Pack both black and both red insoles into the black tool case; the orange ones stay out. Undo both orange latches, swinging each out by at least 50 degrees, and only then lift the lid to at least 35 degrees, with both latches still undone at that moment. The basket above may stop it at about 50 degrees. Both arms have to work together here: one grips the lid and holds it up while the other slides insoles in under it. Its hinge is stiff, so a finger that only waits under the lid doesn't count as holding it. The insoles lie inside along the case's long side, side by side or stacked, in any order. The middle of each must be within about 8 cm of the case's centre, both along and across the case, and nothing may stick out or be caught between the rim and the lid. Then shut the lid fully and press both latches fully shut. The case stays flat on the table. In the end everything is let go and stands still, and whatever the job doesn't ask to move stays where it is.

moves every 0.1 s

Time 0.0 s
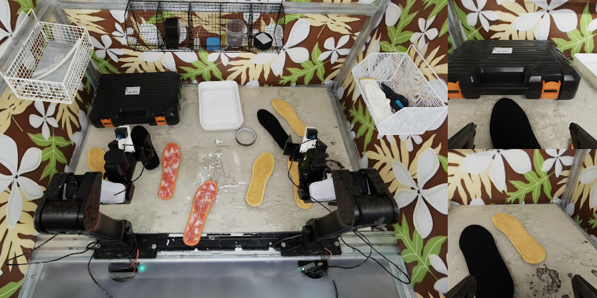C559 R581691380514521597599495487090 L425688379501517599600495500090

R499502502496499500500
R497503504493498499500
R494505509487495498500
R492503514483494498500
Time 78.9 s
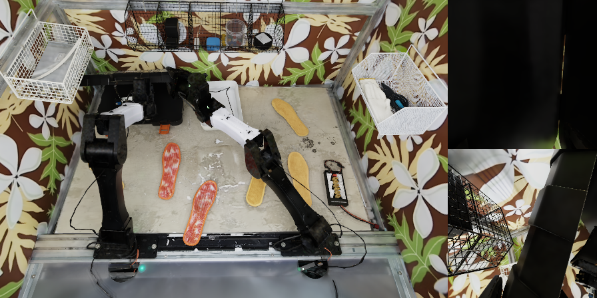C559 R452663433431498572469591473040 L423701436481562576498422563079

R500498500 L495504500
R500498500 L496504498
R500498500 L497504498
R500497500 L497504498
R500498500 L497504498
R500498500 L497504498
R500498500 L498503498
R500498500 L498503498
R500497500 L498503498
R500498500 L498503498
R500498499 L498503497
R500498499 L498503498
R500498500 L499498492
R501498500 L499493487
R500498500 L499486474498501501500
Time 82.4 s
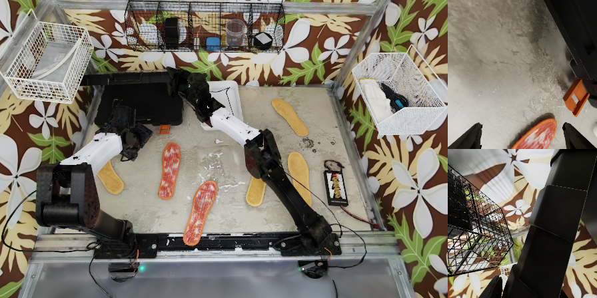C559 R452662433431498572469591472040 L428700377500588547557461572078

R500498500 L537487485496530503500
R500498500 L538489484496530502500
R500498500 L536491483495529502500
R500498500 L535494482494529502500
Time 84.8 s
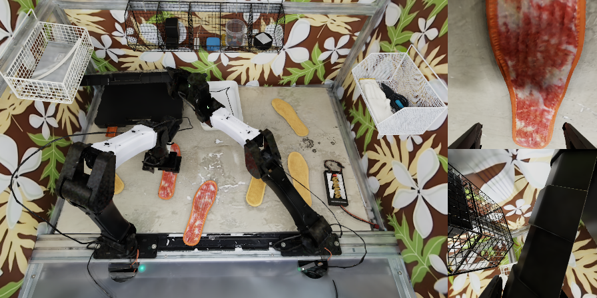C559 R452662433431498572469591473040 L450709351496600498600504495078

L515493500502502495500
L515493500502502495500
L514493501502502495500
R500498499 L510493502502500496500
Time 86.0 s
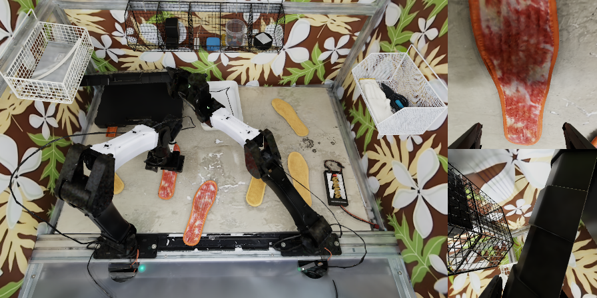C559 R452662433431497572469591473040 L454707352499600500600501493078

R500498500
L500508500
R500498500 L500516499
R500498500 L499521498
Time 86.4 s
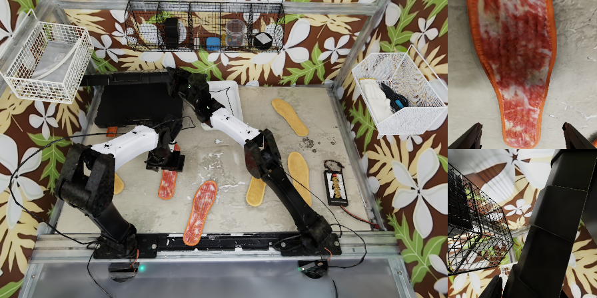C559 R452662433431497572469591473040 L454709352500600501600500493078

R500498500 L498524496
R500498500 L498524497
R500498500 L498526498
R501498500 L498527497497500501500
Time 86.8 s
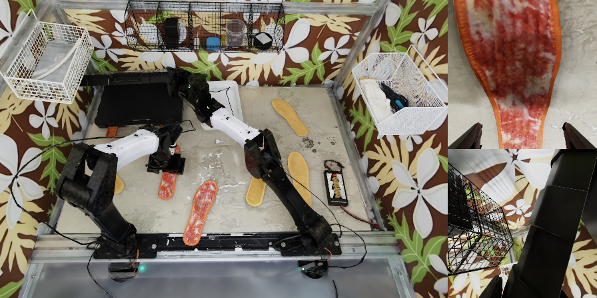C559 R452662433431497572469591473040 L454713352501600503600500493078

R500498500 L498527496496500501500
L497521496497500501500
R500498500 L497516496497500501500
R501498500 L497513495497500502500
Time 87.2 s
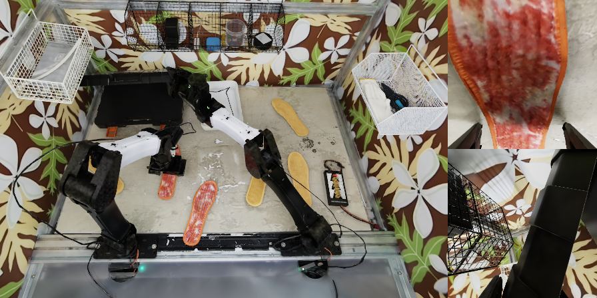C559 R452662433431497572469591473040 L455716353501600503600499493078

R501498500 L497512495496500502500
L496512494496500502495
R500498500 L496512493496500502495
L496510494496500502495
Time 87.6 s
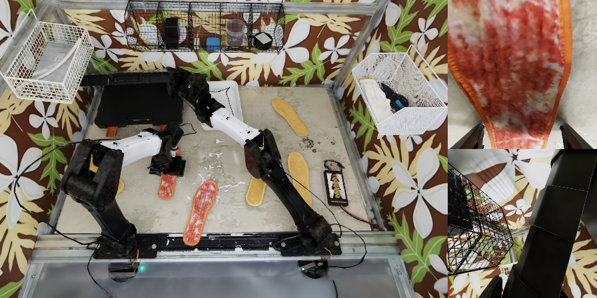C559 R452662433431497572469591473040 L455717353500600502600500493073

L497507495497500501495
L497506495497500501495
L497506495497500501495
L498505495497500501495
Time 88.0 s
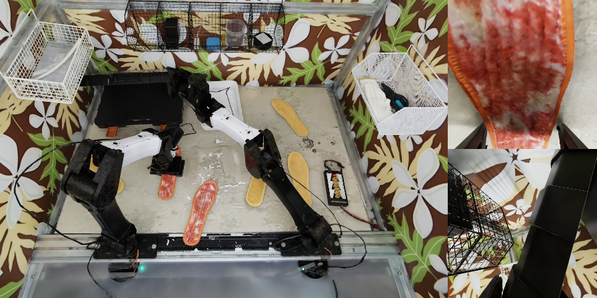C559 R452662433431497572469591473040 L454717353500600503600500493066

L498505495497500501495
L499505495497500501495
L498505495497500501495
L498505495497500501495
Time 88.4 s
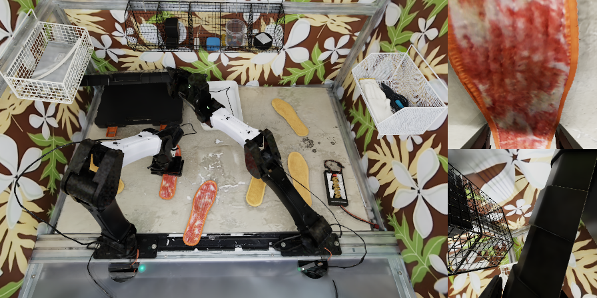C559 R452662433431497572469591473040 L454717353500600502600500493060

L498505495497500501495
L498505495497500500495
L498505495497500501495
L498505495497500501495
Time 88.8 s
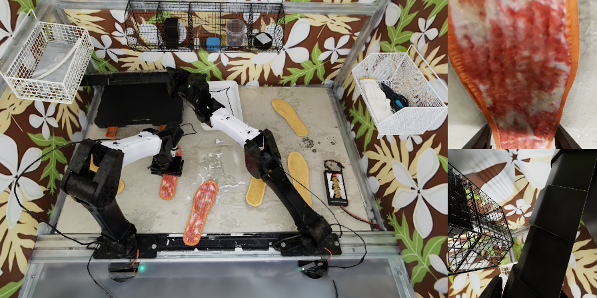C559 R452662433431497572469591473040 L454717353500600502600500493059

L499505495497501501508
L498505495
L498505495
L498505495
L498505495
L498505495
L498505495
L498505495
L498505495
L498505495
L499502495
L498498495
L498489495
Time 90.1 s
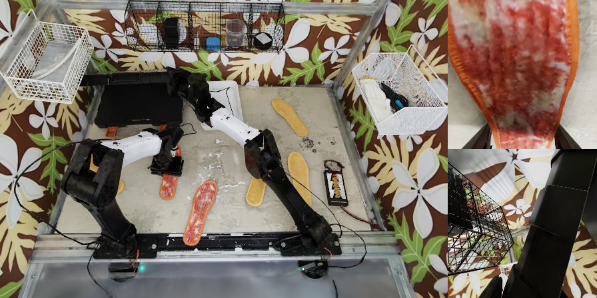C559 R451662433431498572469591473040 L454717353500600502600500493059

L498480495
L499471496
L500463500
L500459502
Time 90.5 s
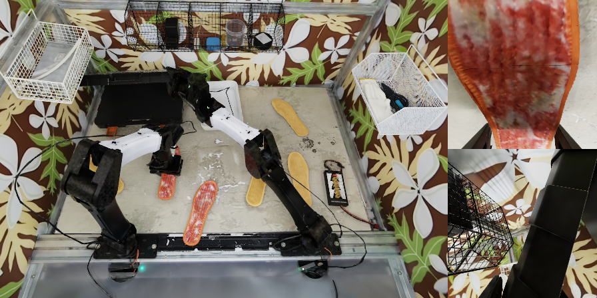C559 R451662433431498572469591473040 L454713351498600497600502493059

L500457502503500499500
L500466501
L500475500
L499483500
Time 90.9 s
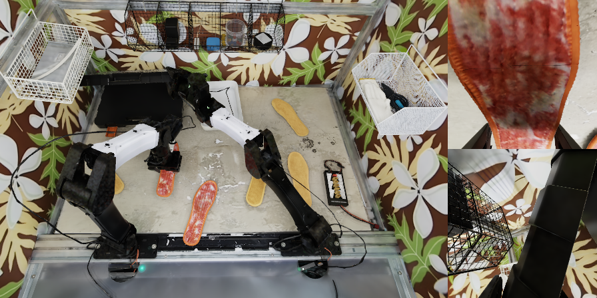C559 R451662433431498572469591473040 L454707351498600497600502493059

L500485501
L501485503503500498500
L501485504503500498500
L502486504503500498500
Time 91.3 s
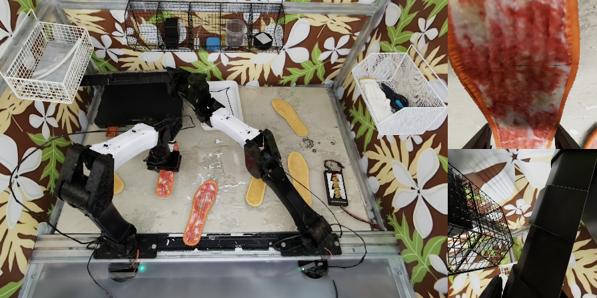C559 R451662433431498572469591473040 L454705351499600498600501493059

L502490504503501499500
L501496501
hold
hold
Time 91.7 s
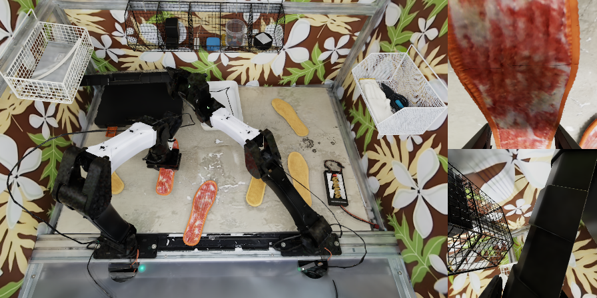C559 R451662433431498572469591473040 L454703351500600500600500493059

hold
L493496506503506503500
L487492511506512506500
L480487516509518509500
L476483521512521511500
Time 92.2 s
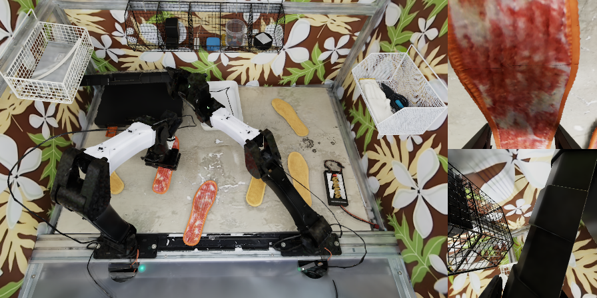C559 R451662433431498572469591473040 L452701353496600504598505482059

L471481525513522512500
L467481529513523513500
L467484531514524513500
L468486533515524513500
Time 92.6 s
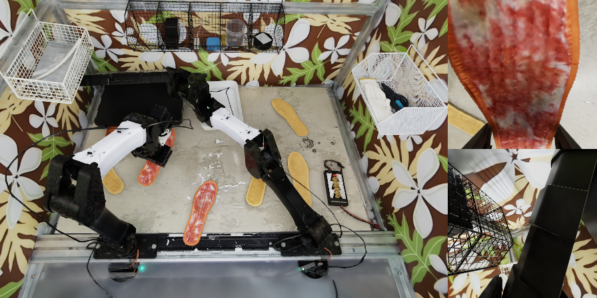C559 R451662433431498572469591473040 L443696359488598516592517464059

L473489530515525513500
L477494525514525514500
L478498522513525514500
L479498524514524514500
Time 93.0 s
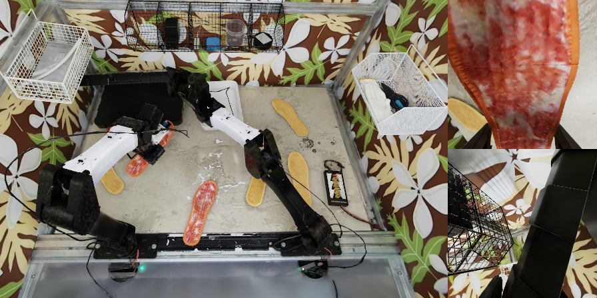C559 R451662433431498572469591473040 L436694364483594530578531446059

L476497528515524513500
L475495531516524513500
L475494533516524513500
L476493533516525513500
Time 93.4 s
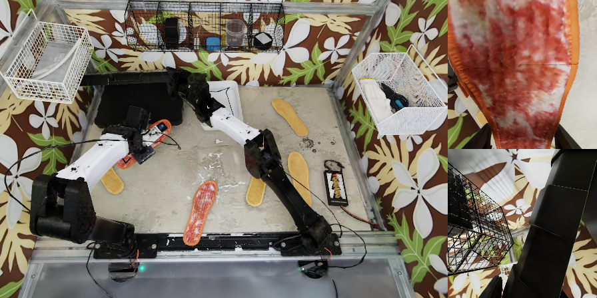C559 R451662433431498572469591473040 L428694369481588544561545435059

L478492535517525513500
L479492535517526512500
L482491537517526512500
L484490538517527511500
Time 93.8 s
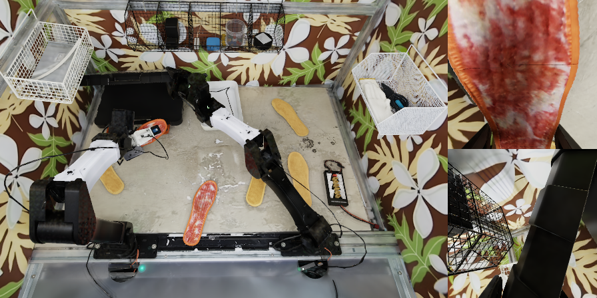C559 R451662433431498572469591473040 L419694376482581556541558430059

L488490539518527511500
L490492539518528511500
L492495545515523509500
L493498551512519507500
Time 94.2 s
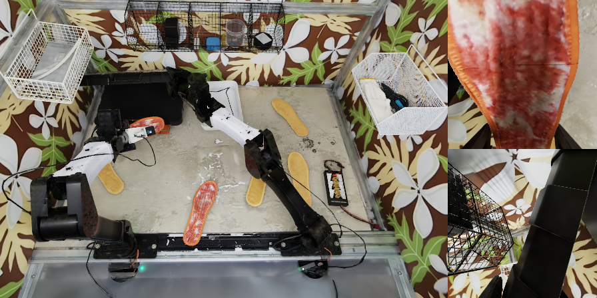C559 R451662433431498572469591473040 L414693385489573568520568430059

L494497552510514505500
L496490557511511504500
L498487559512509503500
L499491559510508502500
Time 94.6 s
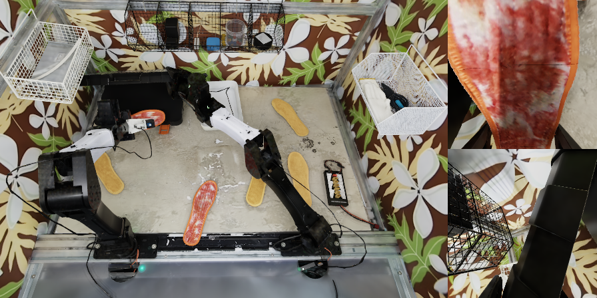C559 R451662433431498572469591473040 L413693399493570571510572431059

L499495543508506501500
L499497542507505501500
L499498544507505501500
L499499547507505501500
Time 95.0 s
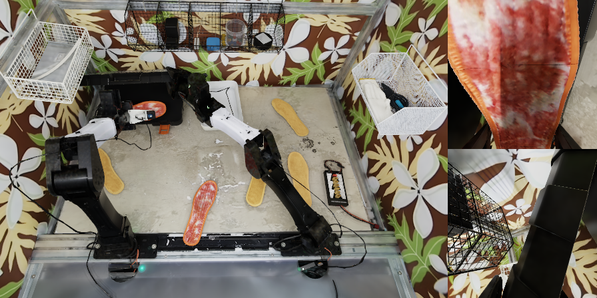C559 R451662433431498572469591473040 L412693411494567574506574433059

L499501547506505501500
L500502545506506501500
L501505543506505501500
L501510537504504500500
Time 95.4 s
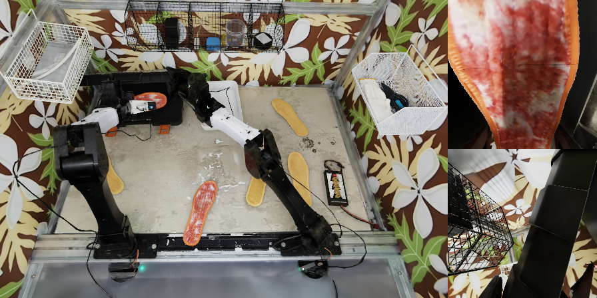C559 R451662433431498572469591473040 L411693423496565576503576435059

L502510525503502500500
L502511523503502499500
L502511521503502499500
L501513522503502499500
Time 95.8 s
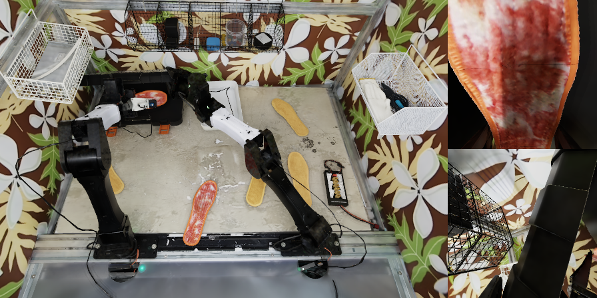C559 R451662433431498572469591473040 L411696428496565576502576435059

L502513518503502499500
L503511516503502499500
L503509516504502499500
L503507518505502499500
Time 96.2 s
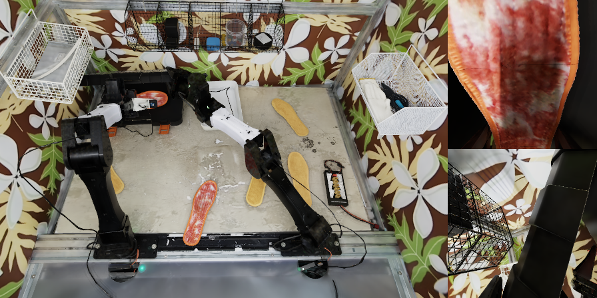C559 R451662433431498572469591473040 L411699430496566575502575434059

L502508518504502499500
L502509518504502499500
L502507516504501499500
L503506513504502499500
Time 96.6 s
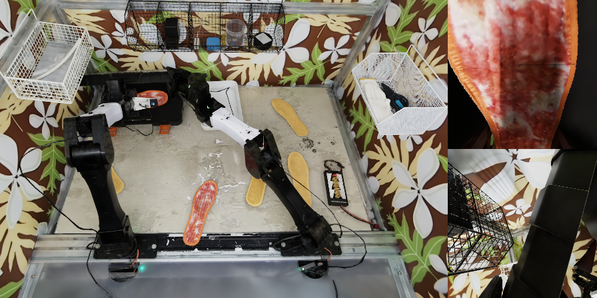C559 R451662433431498572469591473040 L410700432496566575502575434059

L503505511504501499500
L502504511504501499514
L502504511504501499512
L502504511504501499507
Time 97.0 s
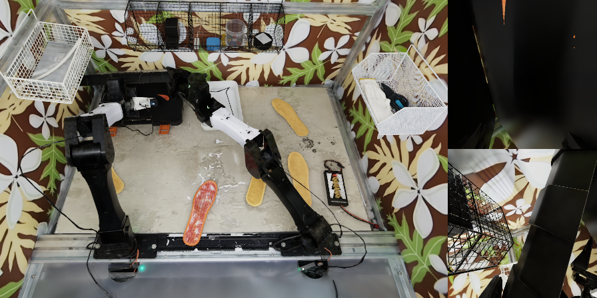C559 R451662433430498572469591473040 L410701433496565576502576435071

L502504508504501499500
L502502505
L502500503
L501503500
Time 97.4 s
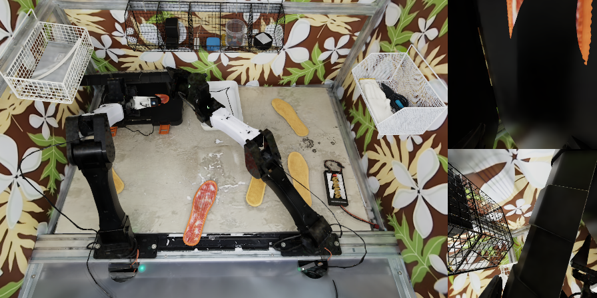C559 R451662433431498572469591473040 L410700436497562578502578438071

L501504498
L500504498
L500504497
L500504497
L500504497
L500504497
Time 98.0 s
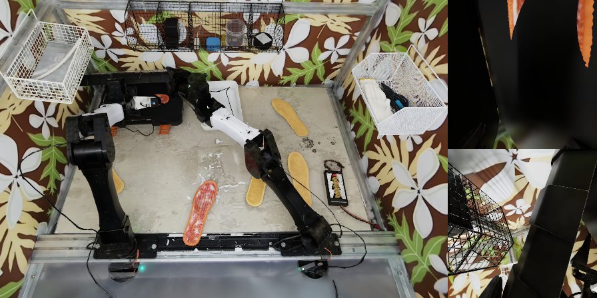C559 R451662433431498572469591473040 L411701436497562578502578438071

L500503498
L500502498
L500502498
L500497493
L500493488
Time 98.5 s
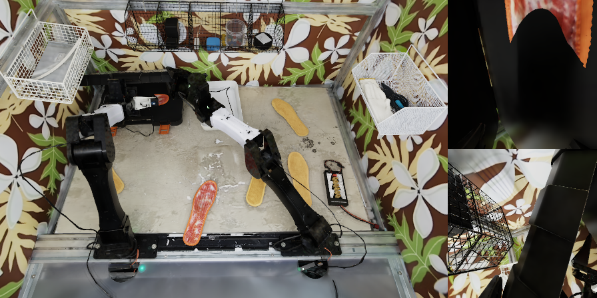C559 R451662433431498572469591473040 L411701436497561579502579439071

L501486475498499500500
L501479463496498499500
L501477467496498499500
L500474465497497499500
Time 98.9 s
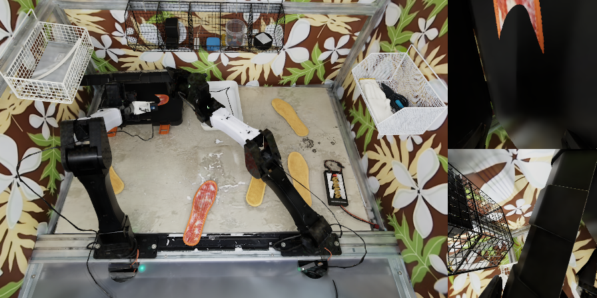C559 R451662433431498572469591473040 L412699426497565576504576435071

L499475464498495498500
L499476458498494498500
L498477455497493498500
L498476456498492499500
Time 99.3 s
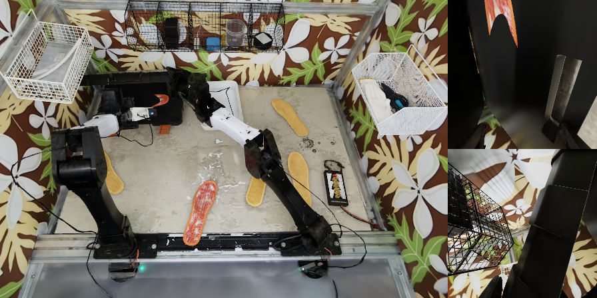C559 R451662433431498572469591473040 L413697413497568573509573432071

L498476456498491499500
L497479468500493499500
L500482468499493499500
L504485465499493499500
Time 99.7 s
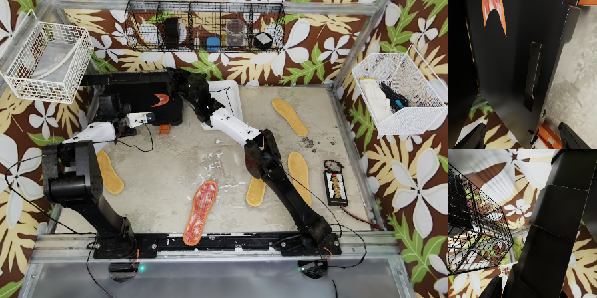C559 R451662433431498572469591473040 L413694402494571571516570431071

L507486456498493499500
L505484468499494500500
L506485470499492499500
L509489468497490498500
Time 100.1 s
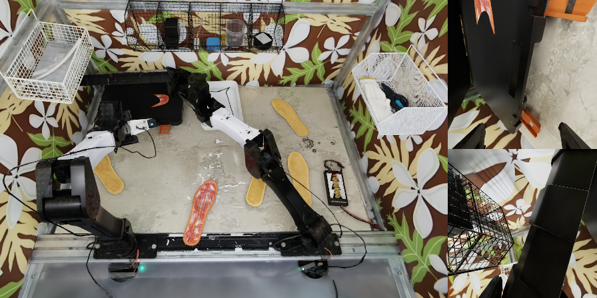C559 R451662433431498572469591473040 L417692391492573568521568430071

L510493465496490498500
L514494464494487496500
L516495464492483495500
L512497470493484496500
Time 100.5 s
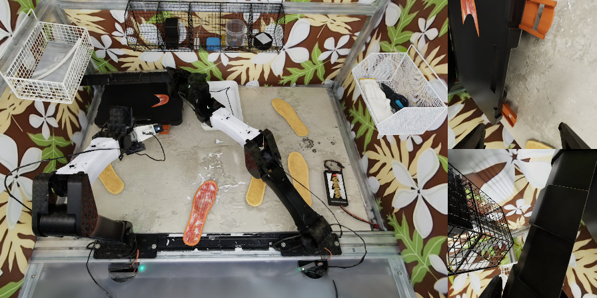C559 R451662433431498572469591473040 L424693382490578562531562428071

L513499467492484496500
L513500465492483496500
L516500463492482495500
L520500460492482495506
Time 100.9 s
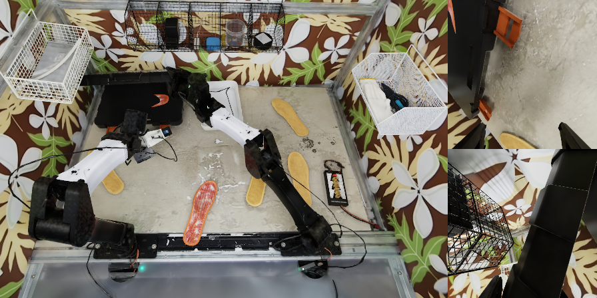C559 R451662433431498572469591473040 L432695373488584553543553427072

L518501459492481496506
L518501458492481496500
L509499468495485498500
L509498468495484498500
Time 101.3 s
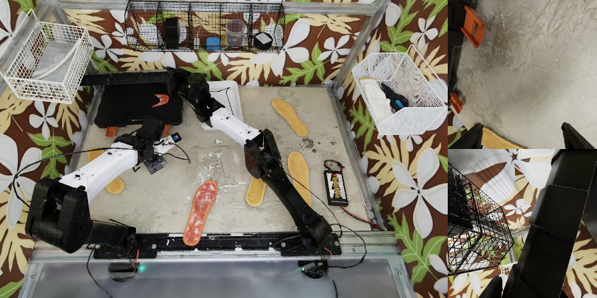C559 R451662433431498572469591473040 L441697362487589544555543428076

L511498467495484497500
L517499462494483497500
L512497471496486498500
L510497471496485498500
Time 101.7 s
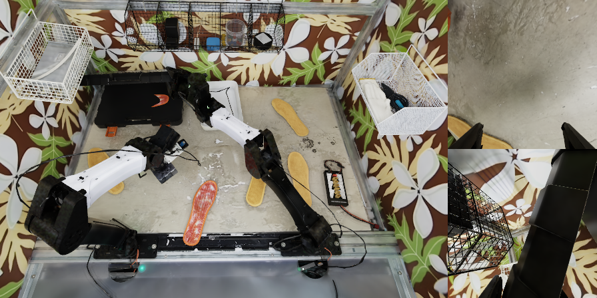C559 R451662433431498572469591473040 L449700353487593536565535432076

L512497470495484497500
L517498467494483497500
L514497474495487498500
L514497474495486497500
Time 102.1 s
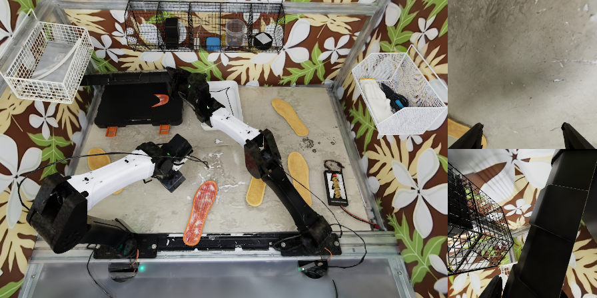C559 R451662433431498572469591473040 L455702344487595528573529438076

L517497473494485496500
L523497468494484495500
L518496475495488497500
L517497475494487497500
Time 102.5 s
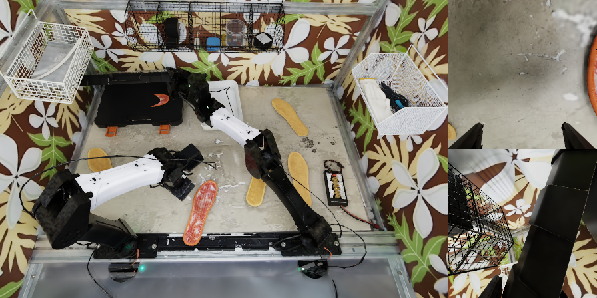C559 R451662433431498572469591473040 L463703335489597521581521445076

L519497473494485496500
L524499468493485495500
L518497475495488497500
L517497476494487497500
